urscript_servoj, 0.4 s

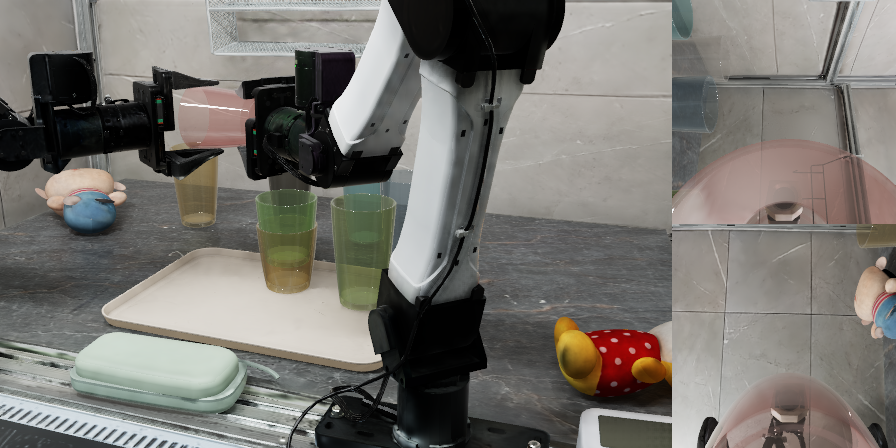R joints 44 76 28 50 -12 89, 276 -1 243, 58 82 0, 1 0 -100, 69. L joints -46 68 20 48 -7 -89, 277 52 243, 78 -62 0, 0 0 100, 82. Camera -551 -403 403, 90 31 -31, 32 -95 0
servoj([0.7601, 1.3345, 0.4817, 0.8640, -0.2020, 1.5566]) # right
rq_move(64) # right
servoj([-0.8087, 1.1853, 0.3568, 0.8425, -0.1279, -1.5465]) # left
rq_move(27) # left

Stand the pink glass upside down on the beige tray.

servoj([0.7620, 1.3345, 0.4818, 0.8640, -0.1975, 1.5564]) # right
rq_move(175) # right
servoj([-0.8039, 1.1874, 0.3592, 0.8446, -0.1041, -1.5502]) # left
rq_move(125) # left
